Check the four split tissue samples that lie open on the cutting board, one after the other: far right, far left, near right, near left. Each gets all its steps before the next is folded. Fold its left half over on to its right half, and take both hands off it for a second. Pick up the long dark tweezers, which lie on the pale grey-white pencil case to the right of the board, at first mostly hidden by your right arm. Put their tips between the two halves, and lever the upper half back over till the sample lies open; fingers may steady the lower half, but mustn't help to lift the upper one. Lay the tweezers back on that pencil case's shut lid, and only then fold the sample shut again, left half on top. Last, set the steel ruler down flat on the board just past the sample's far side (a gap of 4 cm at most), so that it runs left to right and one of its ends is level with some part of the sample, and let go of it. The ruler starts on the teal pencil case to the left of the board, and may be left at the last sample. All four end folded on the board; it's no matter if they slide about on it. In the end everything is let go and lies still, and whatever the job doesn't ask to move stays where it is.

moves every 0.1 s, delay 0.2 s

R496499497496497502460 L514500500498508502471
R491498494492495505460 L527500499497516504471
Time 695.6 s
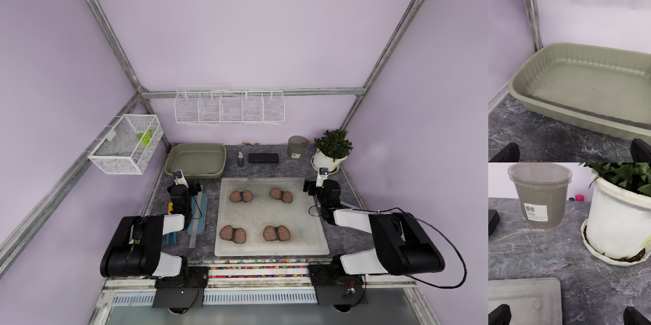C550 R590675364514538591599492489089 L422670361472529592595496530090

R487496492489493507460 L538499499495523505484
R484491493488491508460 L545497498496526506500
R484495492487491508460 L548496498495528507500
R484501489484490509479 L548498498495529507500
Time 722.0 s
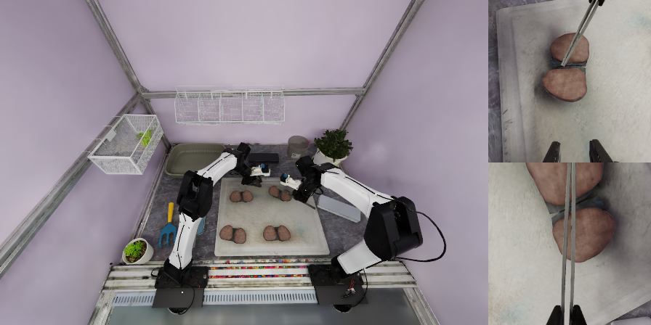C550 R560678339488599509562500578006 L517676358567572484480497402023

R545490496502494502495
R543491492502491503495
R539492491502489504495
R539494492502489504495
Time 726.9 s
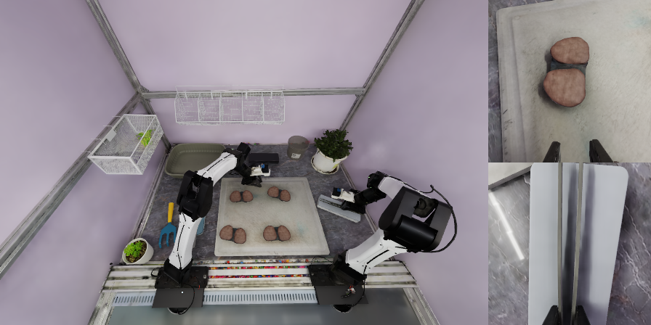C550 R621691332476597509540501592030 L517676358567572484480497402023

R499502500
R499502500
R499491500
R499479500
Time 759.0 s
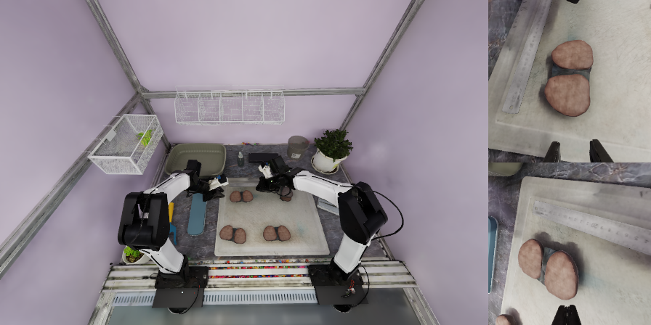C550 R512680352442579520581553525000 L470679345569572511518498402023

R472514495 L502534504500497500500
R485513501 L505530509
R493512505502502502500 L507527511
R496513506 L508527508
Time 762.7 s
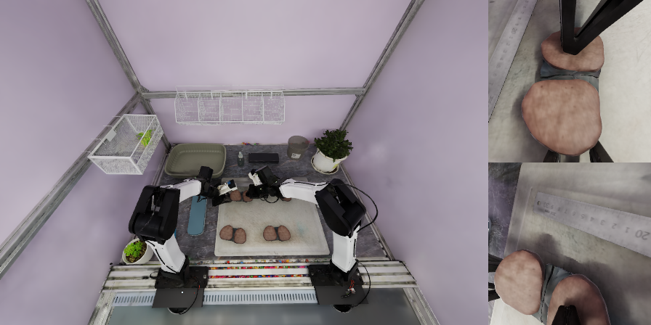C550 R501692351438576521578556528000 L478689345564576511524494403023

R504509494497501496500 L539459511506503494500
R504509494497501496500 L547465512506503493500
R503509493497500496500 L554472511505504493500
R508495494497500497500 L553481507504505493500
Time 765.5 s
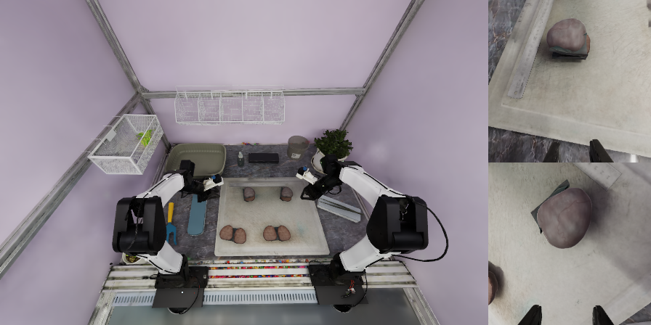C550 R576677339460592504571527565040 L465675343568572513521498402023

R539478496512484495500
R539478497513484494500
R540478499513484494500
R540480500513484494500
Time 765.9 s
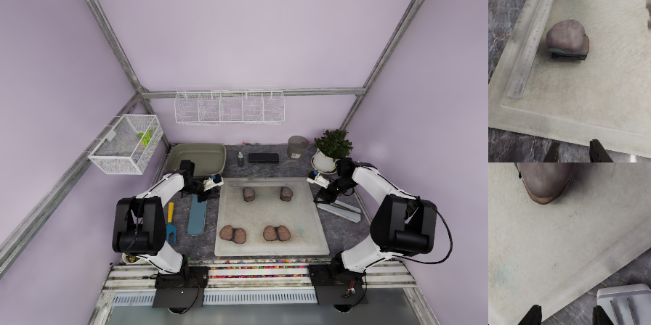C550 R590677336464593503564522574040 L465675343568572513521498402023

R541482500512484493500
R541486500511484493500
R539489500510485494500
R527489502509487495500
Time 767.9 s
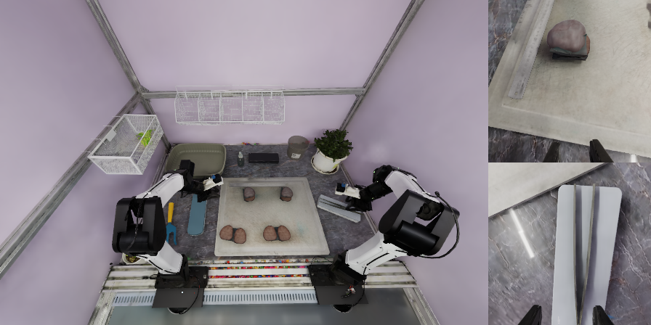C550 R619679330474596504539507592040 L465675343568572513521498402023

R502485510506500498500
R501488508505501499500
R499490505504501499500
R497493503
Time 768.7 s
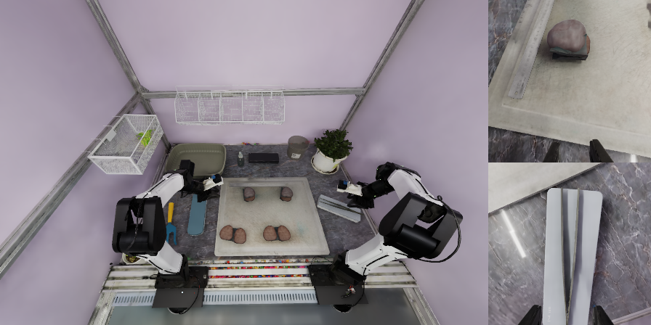C550 R620675332476597510540501592040 L465675343568572513521498402023

R500514500
R501525499
R501529498
R501530498
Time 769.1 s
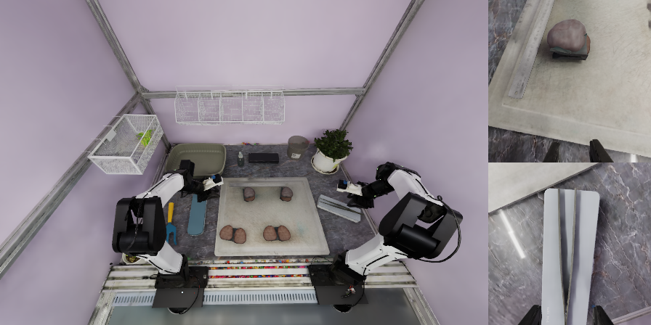C550 R621678332477597511541500591040 L465675343568572513521498402023

R501528500
R500528499
R500527498497500502500
R500523498497500502500
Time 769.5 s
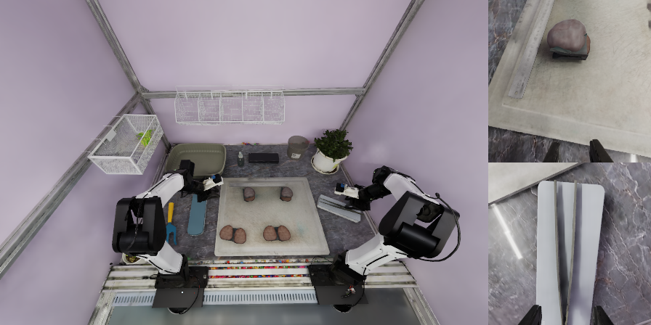C550 R621683333477597512540498591040 L465675344568572513521498402023

R499522498498500502500
R498519496497500502500
R498519495497500502500
R498519495497500502500
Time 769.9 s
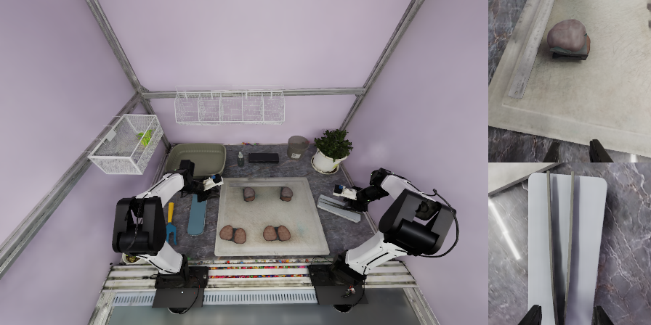C550 R621687333477597512540498591040 L465675344568572513521498402023

R498520494497500502500
R498517494496500502500
R498514495496500502500
R498512495496500502500
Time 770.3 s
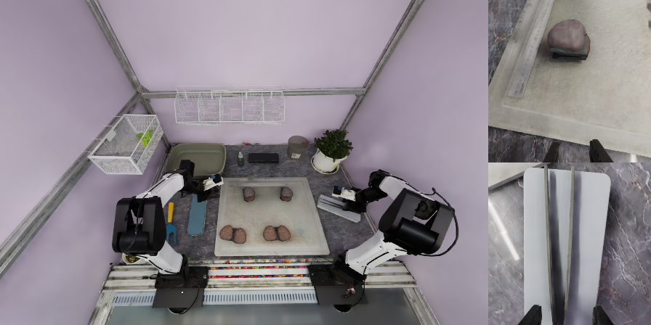C550 R621689334477597513540497591040 L465675344568572513521498402023

R498512494496500502500
R498511494497500502500
R498511494496500502500
R498510494497500502500
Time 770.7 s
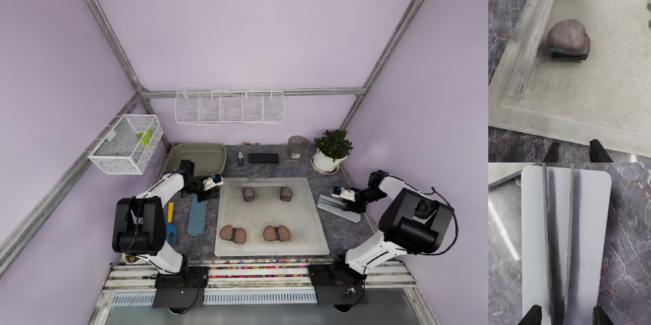C550 R621689334477597512540498591040 L465675344568572513521498402023

R498506496
R499503497
R500501498
R500501498
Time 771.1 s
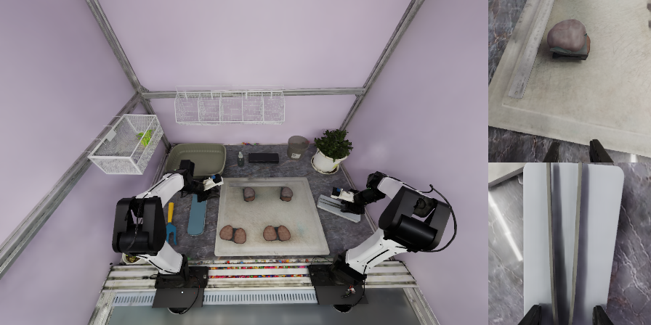C550 R621692333476596510540500591040 L465675344568572513521498402023

R500501498
R500501498
R500501498
hold
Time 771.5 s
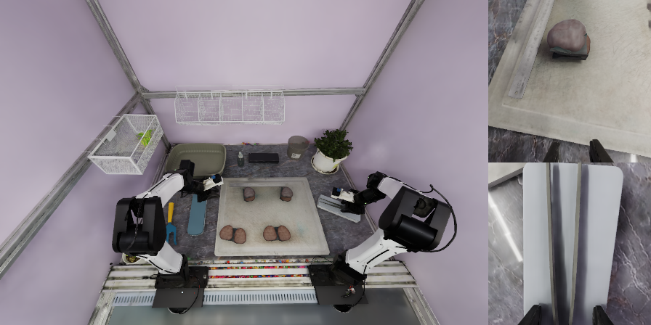C550 R621692333475596511541500591040 L465675344568572513521498402023

hold
R500501498499500500460
R500501498499500500460
R500501498499500500482
R500501498499499499495
R500501498499499499495
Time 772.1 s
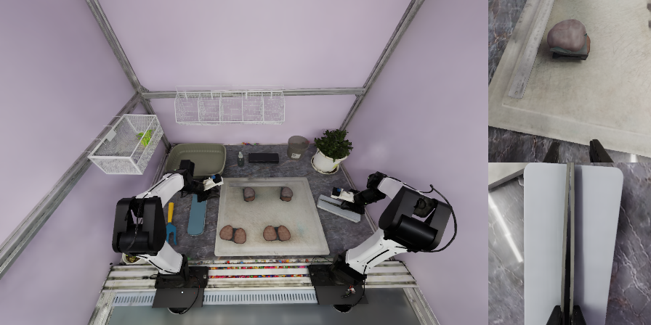C550 R621692333475596511541500591006 L465675344568572513521498402023

R501501498499499499495
R501487498
R501474499
R501450499
R502427502
R502436503503500498495
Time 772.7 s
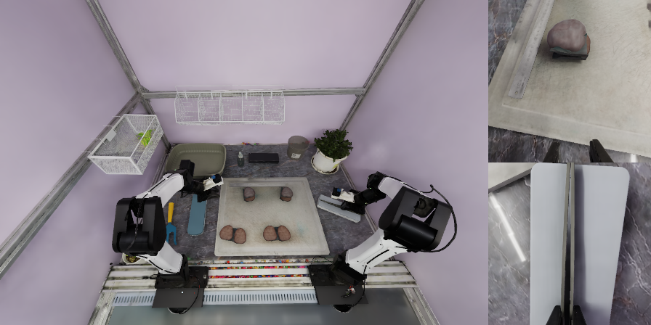C550 R621687332474596508541504591006 L465675344568572513521498402023

R498456498
R494479493
R496488495
R499489499
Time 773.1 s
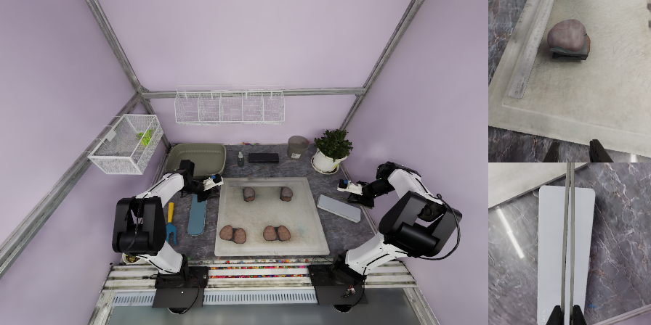C550 R621676332475596509541502591006 L465675344568572513521498402023

R501489502
R502490504
R502492504
R501496502
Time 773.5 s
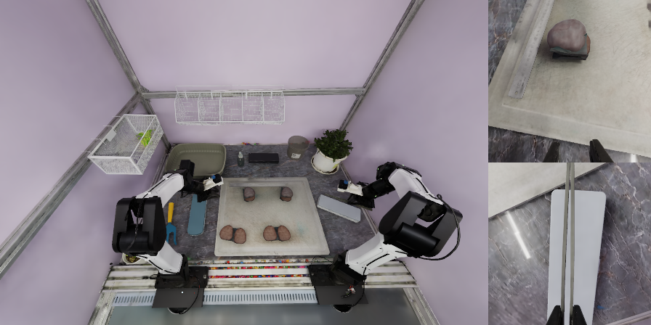C550 R621674332475596508541503591006 L465675344568572513521498402023

hold
hold
hold
hold
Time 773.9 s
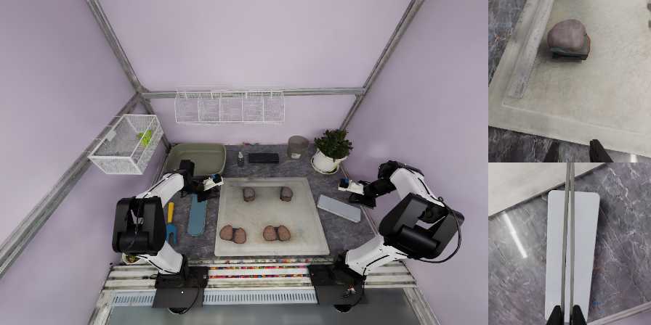C550 R621673332476597510541501591006 L465675344568572513521498402023

R485501501
R470500501499501499495
R458501500
R465501501
R468503501499504499495
R466505502499505499495
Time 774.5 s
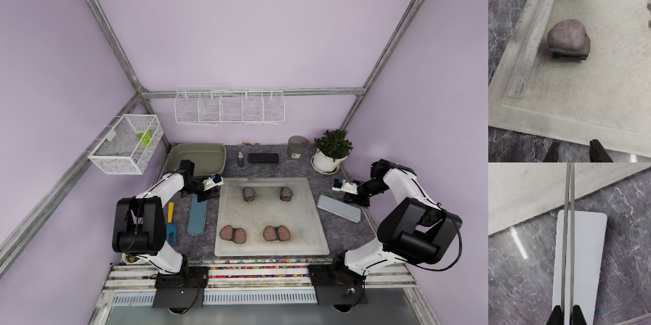C550 R610671332476597509538501593006 L465675344568572513521498402023

R459505501498506499495
R467504502499505499495
R469503503499506499495
R467504502499506498495
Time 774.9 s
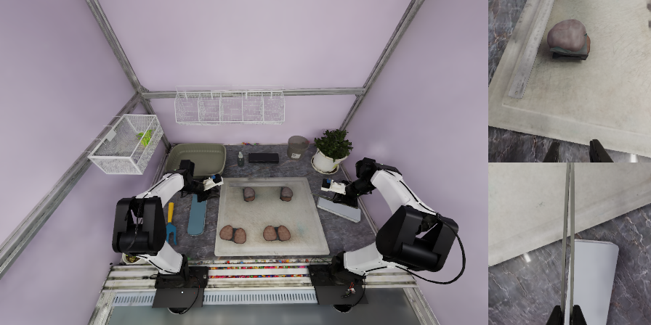C550 R598671332477597508539501592006 L465675344568572513521498402023

R460505502499506498495
R468504502499505499495
R470504503500507499495
R467504503500507499495
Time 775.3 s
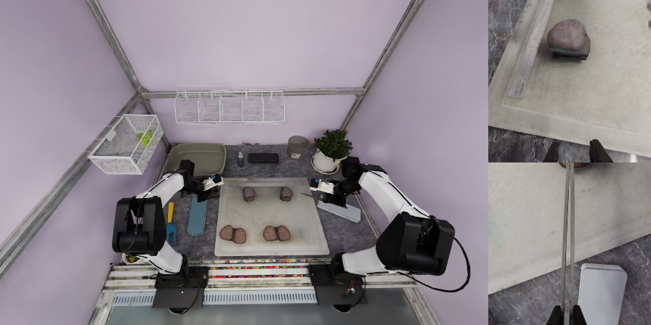C550 R586671332479597508539501592006 L465675344568572513521498402023

R459504503500506498495
R467504503500505499495
R470504503500507499495
R468504504500507498495
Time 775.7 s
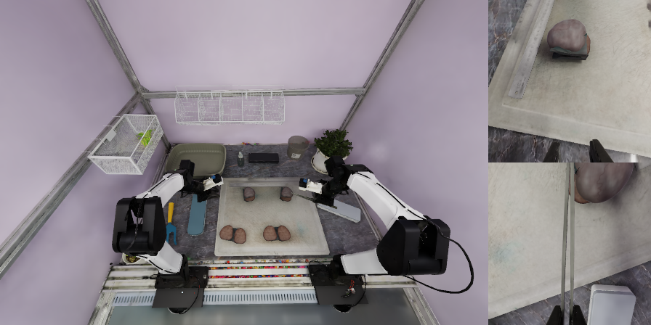C550 R574671332480598507541501591006 L465675344568572513521498402023

R460504505500507498495
R467503505500505499495
R468503509500507499495
R465504511501507498495
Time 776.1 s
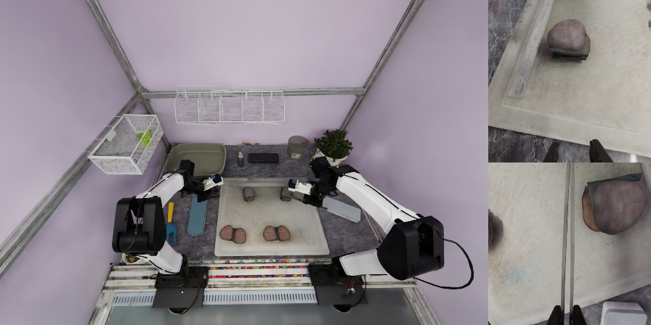C550 R563671330482598507543502590006 L465675344568572513521498402023

R457505511501506498495
R465505509501505499495
R467510510501506499495
R465516510501506499495
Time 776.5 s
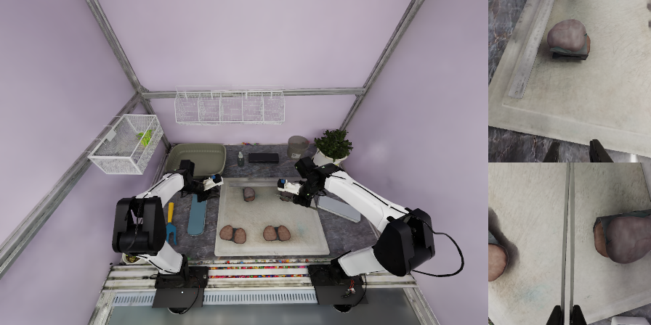C550 R553671330484598506544501590006 L465675344568572513521498402023

R461520511501506499495
R466517510501505499495
R475518511502505500495
R482519512503505500495
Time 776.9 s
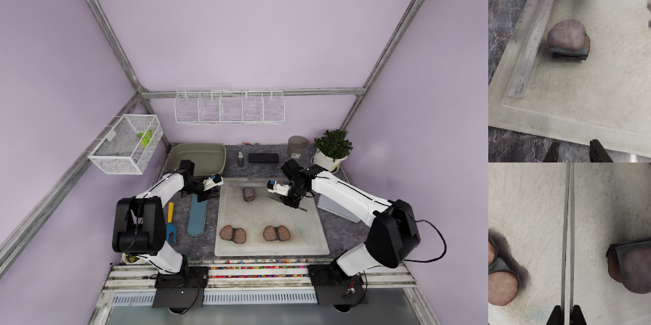C550 R543676330486599505546502589006 L465675344568572513521498402023

R485522511503504500495
R486524507502502500495
R488524505
R490523504
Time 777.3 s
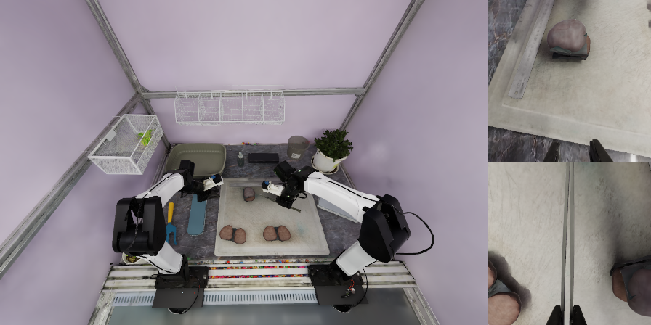C550 R540679332486599507549501587006 L465675344568572513521498402023

R491521504
R492520503
R492520502
R492520502500501499495
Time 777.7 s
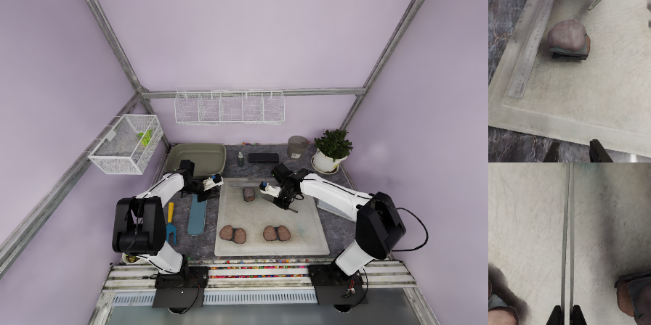C550 R538682333485599508550501587006 L465675344568572513521498402023

R493518502
R495516502
R496513501
R497513501
